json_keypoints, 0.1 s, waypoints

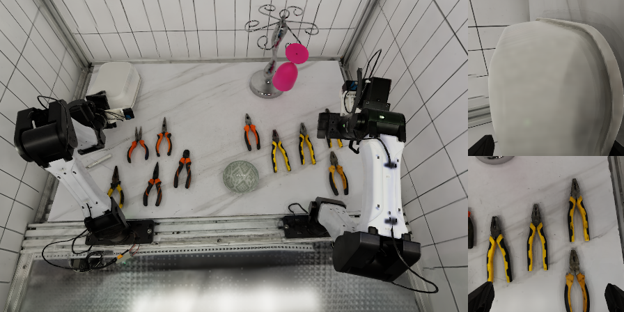R 230 -346 226, 55 -5 -83, -9 -100 0, 93. L 465 414 67, 93 3 -37, -37 0 -93, 84. Camera -183 -34 845, 47 -2 -88, -4 -100 1
{"right": {"points": [163.2, -339.9, 325.7, 234.8, -290.0, 225.8, 224.2, -402.5, 226.0]}, "left": {"points": [353.5, 409.9, 111.0, 446.1, 413.9, 18.8, 484.1, 413.7, 115.4]}}

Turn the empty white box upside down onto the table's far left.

{"right": {"points": [162.9, -339.8, 325.5, 234.9, -289.9, 225.8, 224.3, -402.6, 226.1]}, "left": {"points": [352.5, 409.6, 107.5, 440.9, 411.8, 8.6, 485.1, 412.9, 112.9]}}
